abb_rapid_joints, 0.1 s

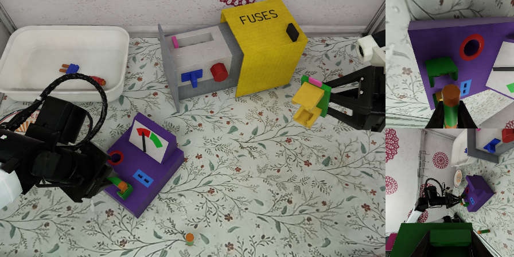R joints -14 83 84 -79 -73 2, 284 -205 323, 29 92 -28, 13 -33 -94, 40. L joints -18 74 52 -52 16 -74, 233 177 109, 17 -35 -92, 76 -55 35, 16. Camera 15 5 708, 49 -1 -87, -1 -100 0
T_ROB_R: MoveAbsJ [-13.8,82.6,83.9,-79.4,-73.3,2.0], vmax, fine, tool0;
T_ROB_R: g_MoveTo 39.9;
T_ROB_L: MoveAbsJ [-17.9,74.5,51.9,-51.7,16.2,-73.5], vmax, fine, tool0;
T_ROB_L: g_MoveTo 15.6;

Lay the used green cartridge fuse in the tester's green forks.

T_ROB_R: g_MoveTo 0.0;
T_ROB_L: MoveAbsJ [-17.9,74.3,51.2,-51.1,15.9,-73.2], vmax, fine, tool0;
T_ROB_L: g_MoveTo 0.0;
